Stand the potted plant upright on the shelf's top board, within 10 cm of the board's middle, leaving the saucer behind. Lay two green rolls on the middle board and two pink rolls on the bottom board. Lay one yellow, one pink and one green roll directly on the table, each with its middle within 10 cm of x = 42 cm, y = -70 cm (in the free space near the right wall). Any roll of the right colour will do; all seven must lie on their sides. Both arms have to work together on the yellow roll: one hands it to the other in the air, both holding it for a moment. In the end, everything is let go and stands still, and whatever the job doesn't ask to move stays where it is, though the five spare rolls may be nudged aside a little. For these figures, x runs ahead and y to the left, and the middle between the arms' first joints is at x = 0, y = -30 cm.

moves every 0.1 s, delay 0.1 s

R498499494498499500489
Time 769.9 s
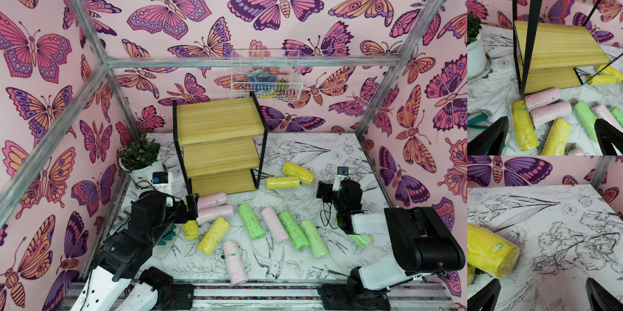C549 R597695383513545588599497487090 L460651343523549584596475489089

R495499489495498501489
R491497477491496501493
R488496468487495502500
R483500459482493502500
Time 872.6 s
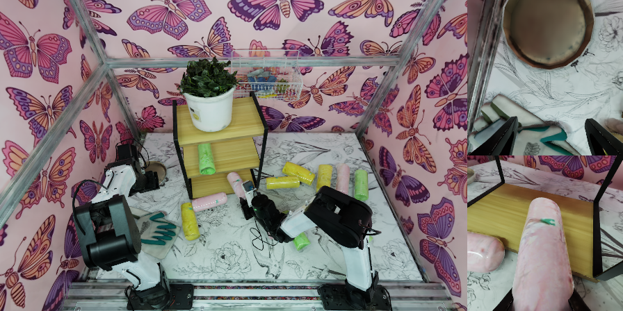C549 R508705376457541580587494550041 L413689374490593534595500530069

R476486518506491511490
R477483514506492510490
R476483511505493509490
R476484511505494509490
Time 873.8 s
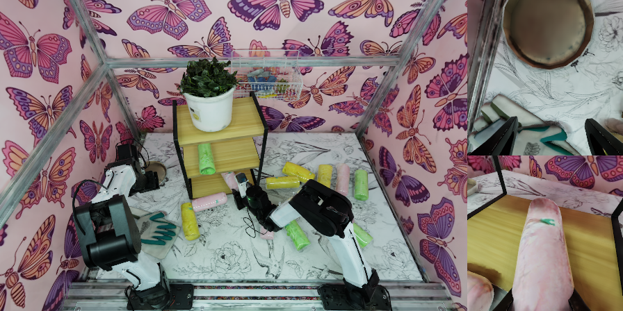C549 R500707387452536580585497553041 L413689374490593534595499530069

R490493499502495505490
R490492499502495505490
R490492499502495505490
R490492499501495505490
R490493499501495504490
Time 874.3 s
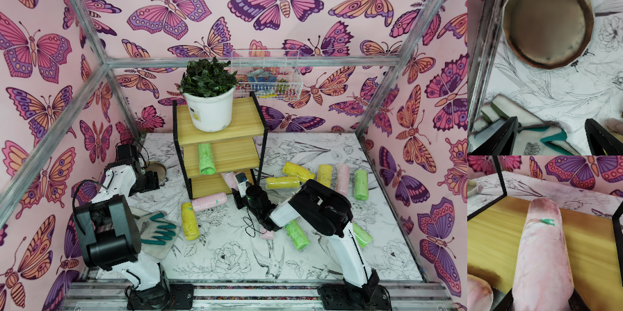C549 R500707387450535579584498554041 L413689374490593534595499530069

R492493499501496504490
R494494499501498503490
R496494499
R498494500
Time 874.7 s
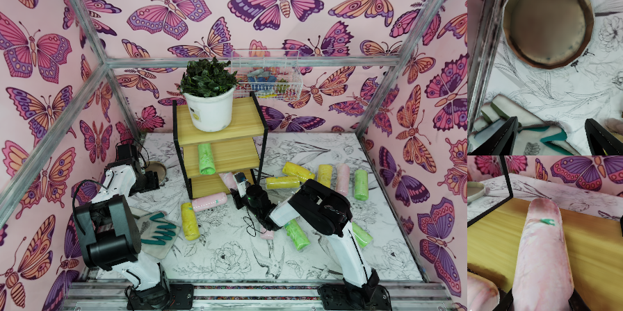C549 R498707387447534578583499556041 L413689374490593534595499530069

R498494501
R499495501
R499495501
R500495501
R500495502
R500496501
R500496501
R500496501
R500497501
R500497501
R500497501
R500497501
R500498501
R500498501
R500498500501500500527
R500498500501500500527
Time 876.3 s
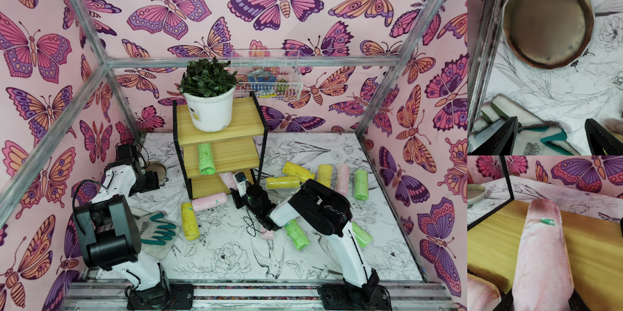C549 R498706387447533578583500556041 L413689374490593534595499530069

R500498500501500500524
hold
hold
hold
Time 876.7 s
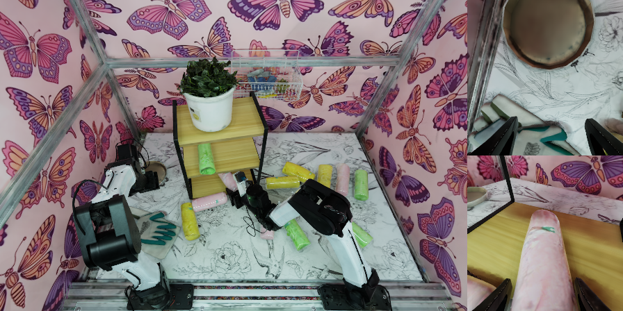C549 R498705387447532578583500556066 L413689374490593534595499530069

R505497494
R509493488
R515484481
R517475476
R521472472498500499500
R525477469496501497500
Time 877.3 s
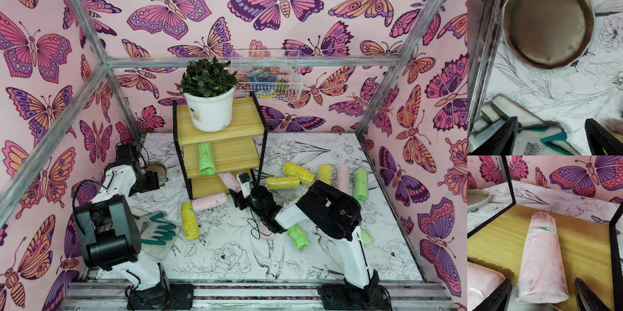C549 R503697382446530579583500556066 L413689374490593534595499530069

R524490472494501495500
R528502470491502493500
R532510468488503491500
R537513464486503490500
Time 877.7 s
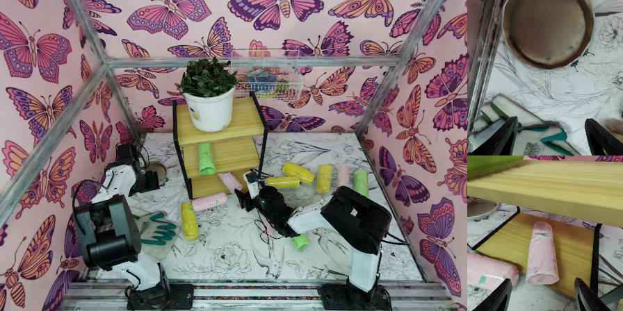C549 R508689375447532579583500556066 L413689374490593534595499530069

R538511464487504490500
R539513463486504490500
R540519462485504489500
R542522462485504489500
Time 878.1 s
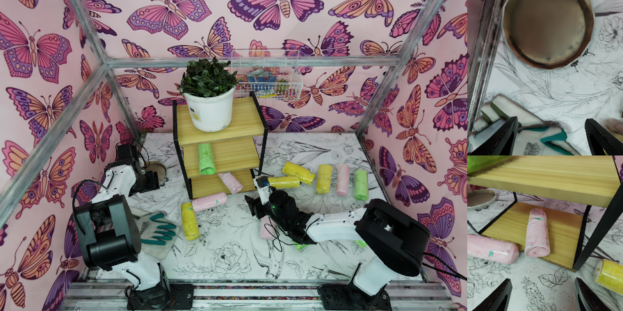C549 R518686365451540577585501553066 L413689374490593534595499530069

R543523461485504488500
R543524461485504488500
R544524461485504488500
R545525461484504488500
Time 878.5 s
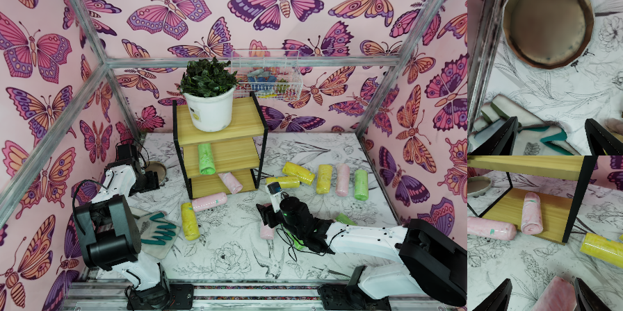C549 R528684356455549575586502551066 L413689374490593534595499530069

R546527460484504488500
R546527459484504487500
R547529459483504487500
R548529459483504486500
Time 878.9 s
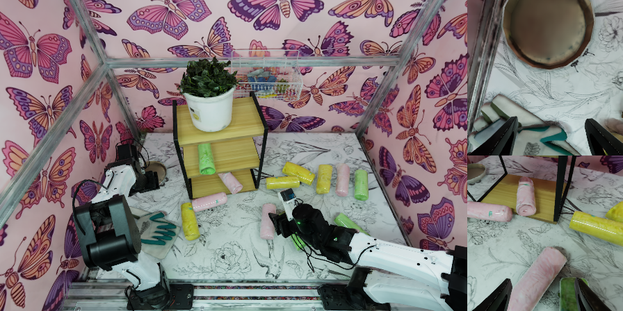C549 R538684346459556572588503548066 L413689374490593534595499530069

R548530461483504486500
R544531462484504486500
R540531466485504487500
R533530472487503488500
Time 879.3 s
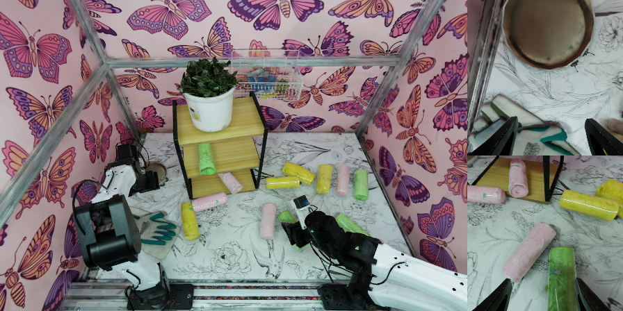C549 R548684337463564567589504545066 L413689374490593534595499530069

R531528477489503488500
R527525479490502489500
R525522481491502490500
R522521483492502491500
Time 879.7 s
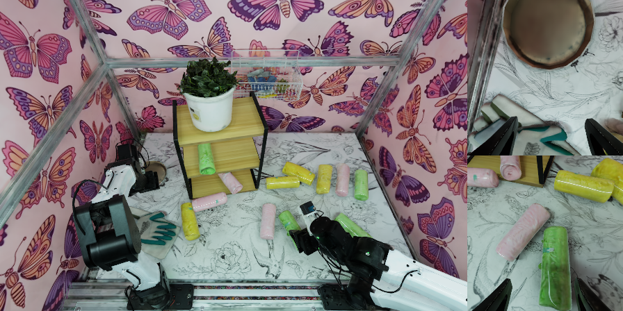C549 R554686331467570563590503544066 L413689374490593534595499530069

R520520485492502492500
R517518487493502493500
R517518488494501493500
R516516487494501493500
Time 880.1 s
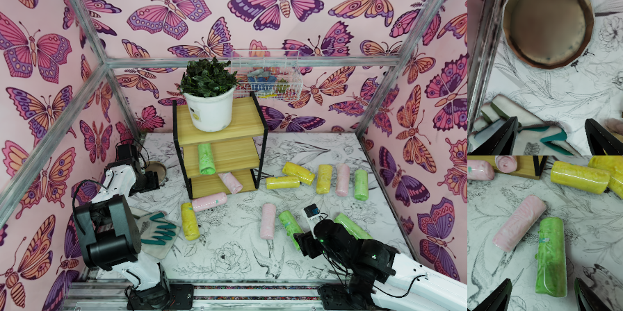C549 R557687329468572562590503543066 L413689374490593534595499530069

R516516487494501493500
R514517489494501493500
R513515491495501493500
R511514493496501494500
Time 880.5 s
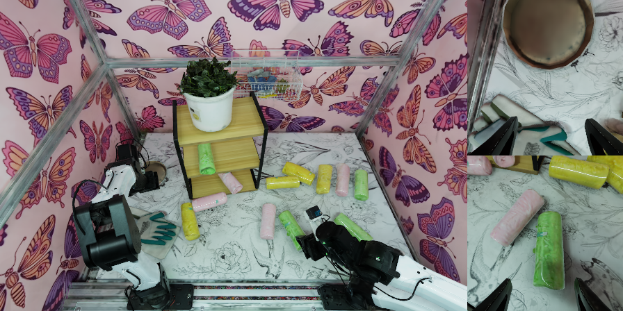C549 R558687327469573561591503542066 L413689374490593534595499530069

R510513494496501494500
R509513494496501495500
R509513494496501495500
R508512495497501495500
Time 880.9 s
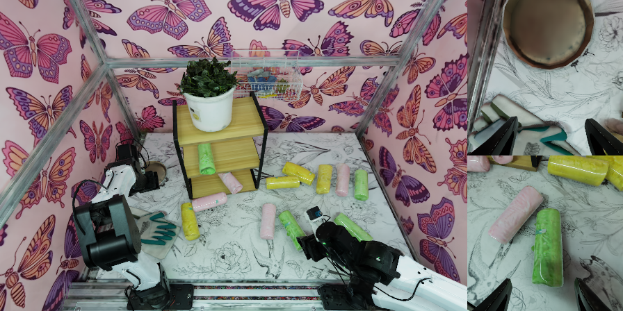C549 R559688327471575560591502542066 L413689374490593534595499530069

R506509496498500496500
R503505498
R502503500
hold
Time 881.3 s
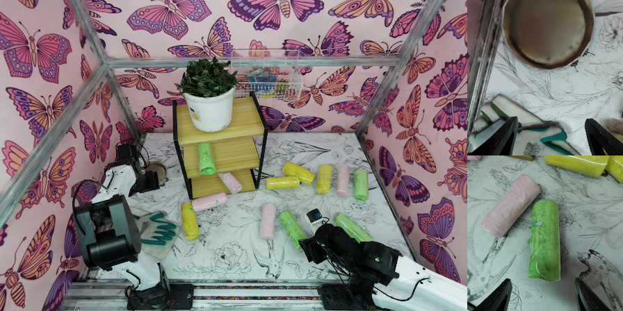C549 R561691326473577558591500542066 L413689374490593534595499530069

hold
hold
hold
hold
R497508503500501500512
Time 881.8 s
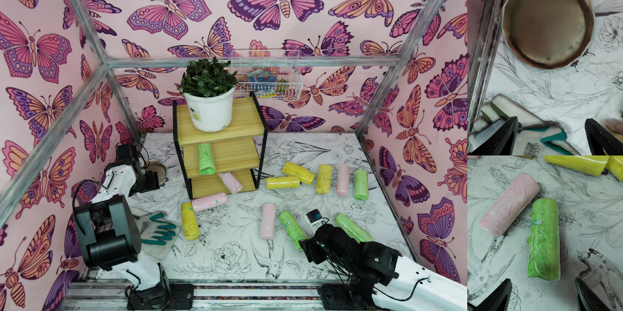C549 R561691326473577558591500542066 L413689374490593534595499530069

R495518506500502501512
R494527509500502501507
R493527511501502502500
R490520512503502505500
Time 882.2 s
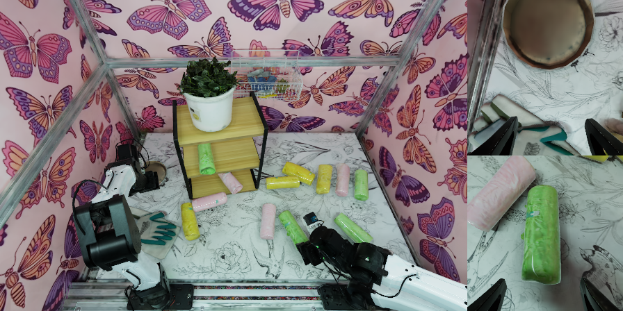C549 R562701326478580556592497540078 L413689374490593534595499530069

R488512512504501506500
R487507511504500506500
R488504511504500506500
R490504510504500505500
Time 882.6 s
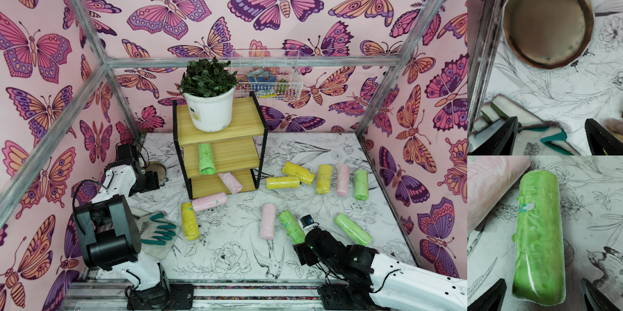C549 R561706328478580557592497539078 L413689374490593534595499530069

R492503508503499505500
R492502507503499505500
R492500506502499504500
R492502505502499504500
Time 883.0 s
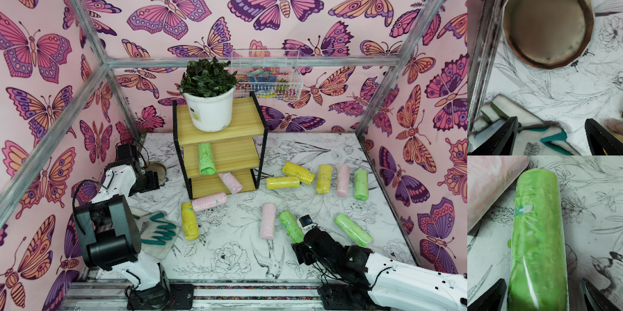C549 R560709329478578558592498538078 L413689374490593534595499530069

R492503504501499503500
R493502503501499503500
R494499503501499503500
R494496503501499504500
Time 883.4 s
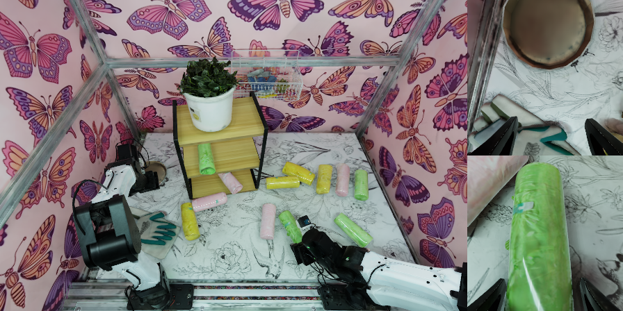C549 R560711330478579558592497538078 L413689374490593534595499530069

R495496503501499504500
R495496502501499503500
R495497501501499503500
R496497501501499503500
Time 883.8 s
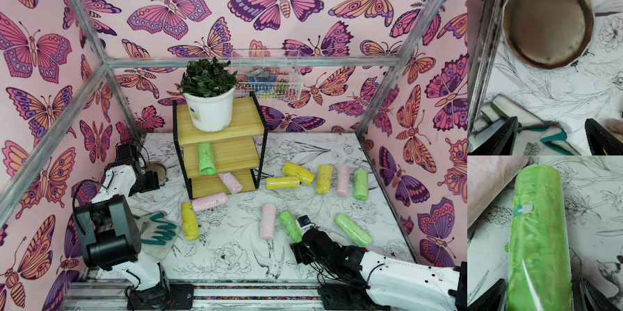C549 R559711330477578558592498538078 L413689374490593534595499530069

R497498500
R498499500
hold
hold
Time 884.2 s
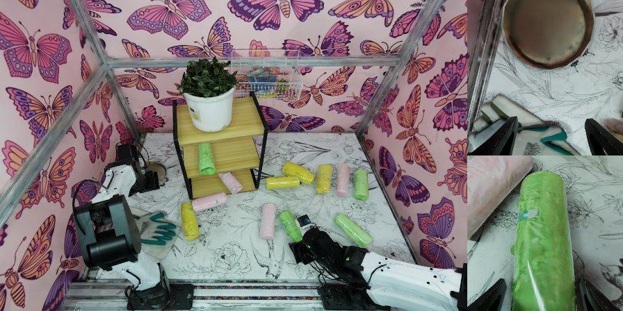C549 R558710330475577559592500539078 L413689374490593534595499530069

hold
hold
R501501500499500499460
R501501500499500499460
R501501500500500499460
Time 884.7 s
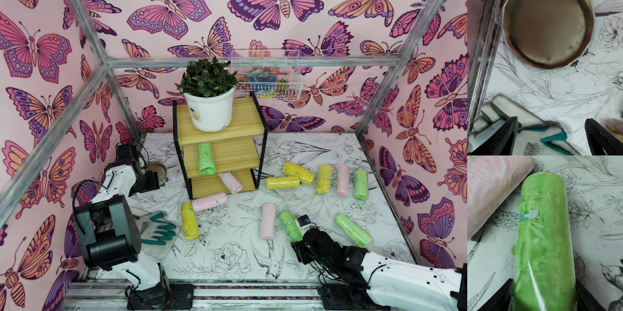C549 R558710330475577559592500539051 L413689374490593534595499530069

R500499500500500500460
R500499500500500500462
R500500500500500499462
R500501500500500499462
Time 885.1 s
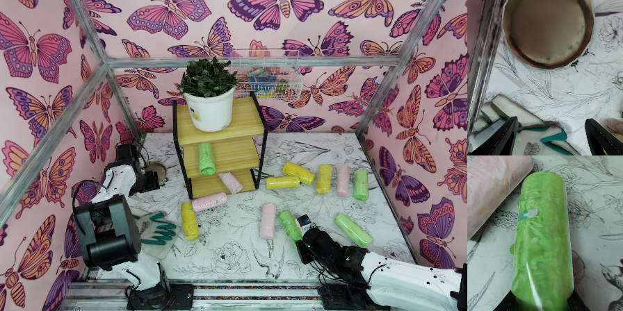C549 R558710330475577559592500539040 L413689374490593534595499530069

R500492500
R500483500
R501470500
R499459501
R491453505502501501490
R486456506502502500490
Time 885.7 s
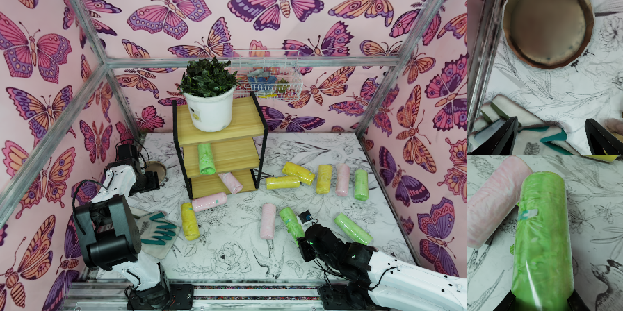C549 R557700331473576560592501540040 L413689374490593534595499530069

R473458512504503500490
R463458519506505501490
R454455525509507503490
R450452530512509506490
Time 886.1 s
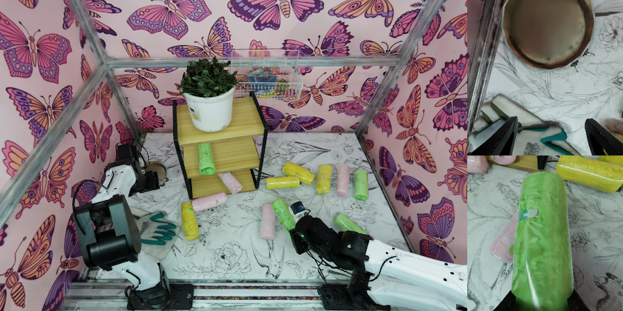C549 R548690334474576560591498541040 L413689374490593534595499530069

R454453530513509508490
R459456530512509508490
R463461528511508508490
R474469521509507507490
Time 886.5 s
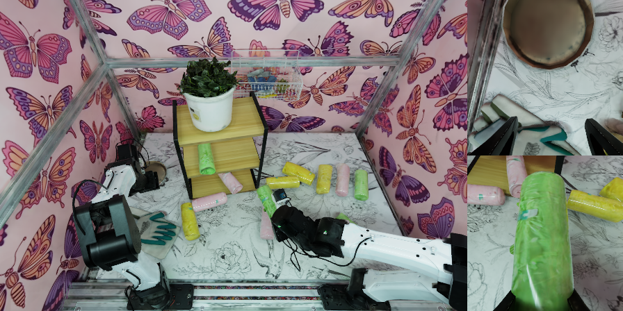C549 R533680342476570567593497537040 L413689374490593534595499530069

R474470521509506507490
R472470523510507506490
R465466528511507506490
R472470522509506507490
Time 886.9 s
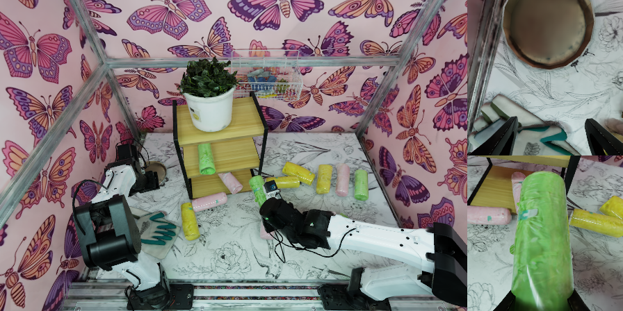C549 R526675347477567571594496534040 L413689374490593534595499530069

R475470526509506507490
R477470530509507506490
R471469537510508506490
R479474529509507506490
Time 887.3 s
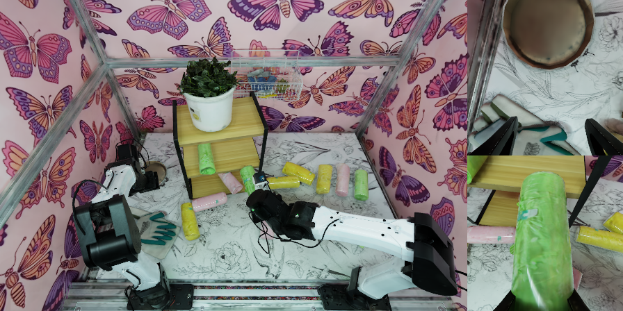C549 R516670355478562575595497530040 L413689374490593534595499530069

R485475533509507505490
R488475537509508504490
R484473547510509504490
R488477536508507504490
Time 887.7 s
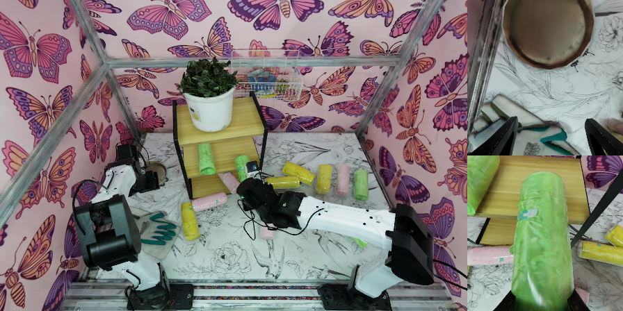C549 R512667363481558579597498525040 L413689374490593534595499530069

R490482534507505504490
R492486532506504503490
R490487535506504503490
R490488529506503503490
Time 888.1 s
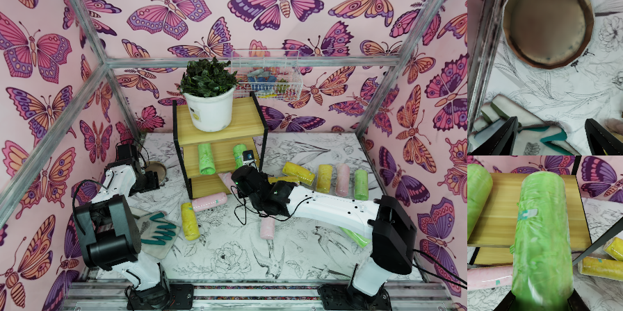C549 R510665373484556582598497521040 L413689374490593534595499530069

R491490523505502504490
R491490519505501504490
R491490519504501504490
R491491518504501504490
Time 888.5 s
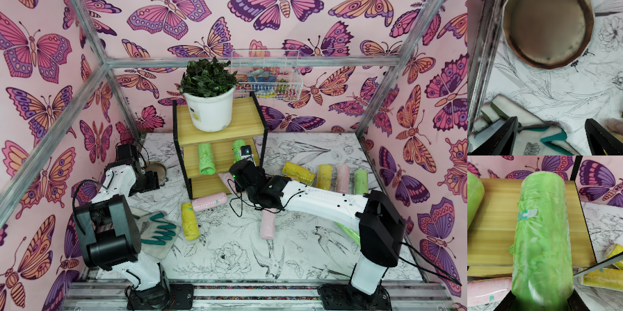C549 R509666379486554583598496519040 L413689374490593534595499530069

R491490516504500505490
R492490513503500505490
R492490512503500505490
R492491513503500504490
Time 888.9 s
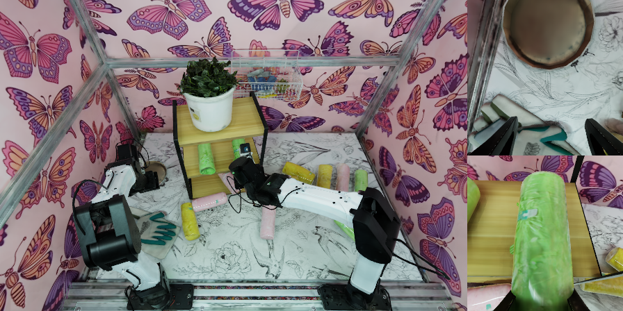C549 R508667381486554583598496519040 L413689374490593534595499530069

R492493513503500504490
R493493511503500504490
R494493509503500504490
R494493507502500503490
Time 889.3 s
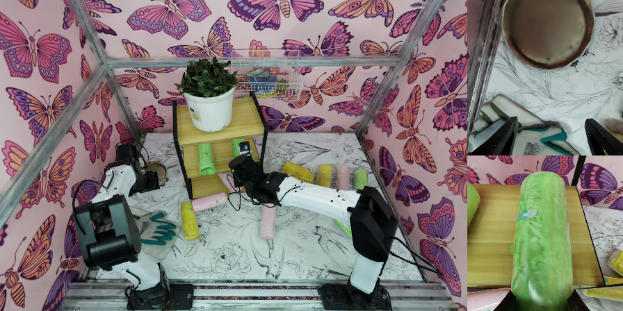C549 R508667383486553583598497519040 L413689374490593534595499530069

R494493507502500503490
R494493506502500503490
R495493506502500503490
R496494505502500503490
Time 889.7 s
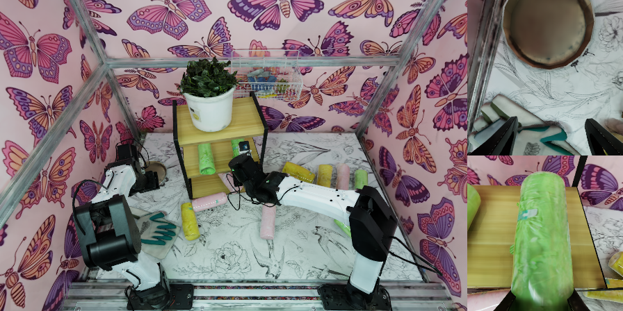C549 R507667384485553584598497519040 L413689374490593534595499530069

R497495504502500503490
R498496502
R498497501
R499498500
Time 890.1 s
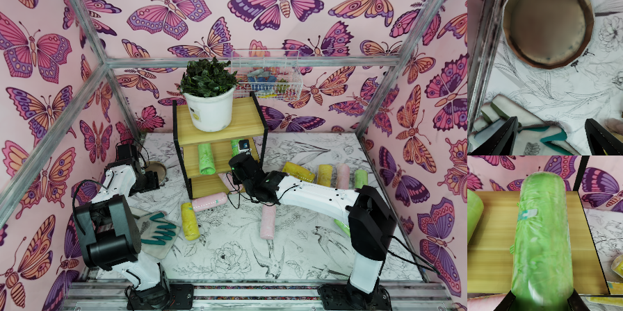C549 R507666385484551584598499519040 L413689374490593534595499530069

hold
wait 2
R500499500500500500527
R500499500500500500527
R500499500500500500524
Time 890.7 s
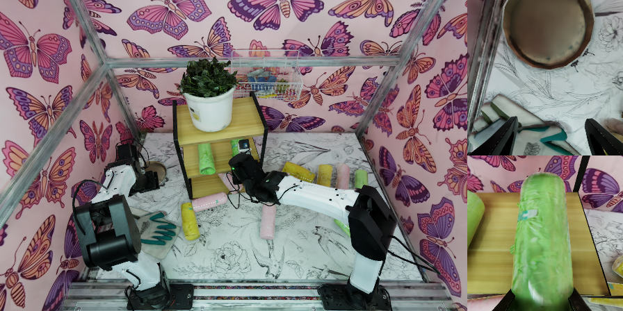C549 R506665385484550585598500519064 L413689374490593534595499530069

R501502499
R502503498
R502503498
R503501493
R504500487
R505498482
R508496478
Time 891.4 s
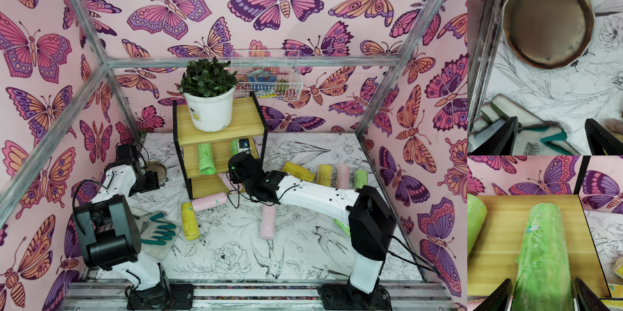C549 R506665385483550585598500519065 L413689374490593534595499530069

R510492474
R512489474
R515490468500504499500
R518493463500505499500
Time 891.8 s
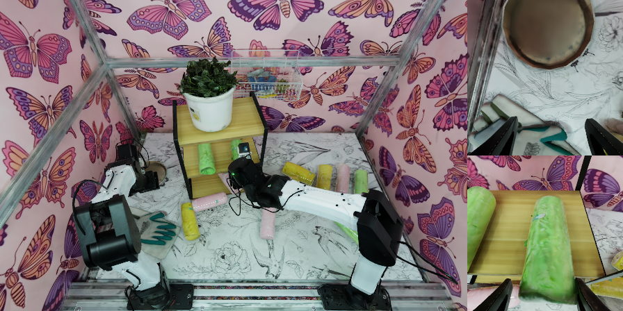C549 R506662378482550585598500521065 L413689374490593534595499530069

R522504458499508499500
R526513457499510499500
R528518461500512499500
R530523463500514499500
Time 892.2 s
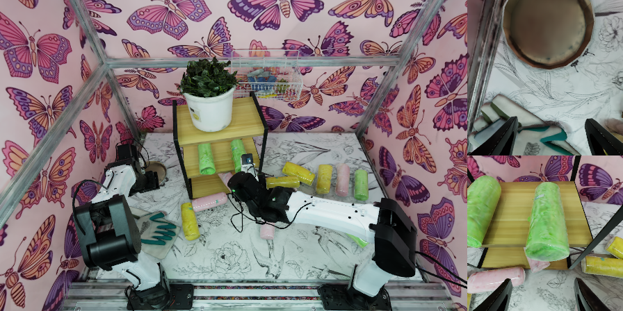C549 R509665365486551585599500517065 L413689374490593534595499530069

R531523465501515499500
R532522465502516500500
R528515474503513500500
R529515475503513500500
